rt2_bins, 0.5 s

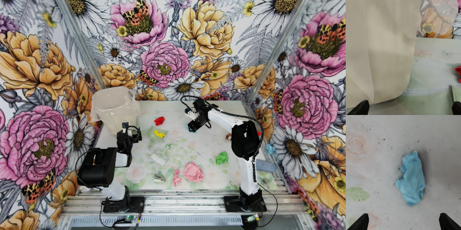R 441 -86 80, 24 22 -94, 69 -73 0, 80. L 395 319 113, 96 6 -27, 6 -100 2, 94. Camera -128 56 880, 64 0 -77, 0 -100 -1

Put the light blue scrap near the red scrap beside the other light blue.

0 132 128 127 128 128 127 40 128 128 128 128 128 128 0
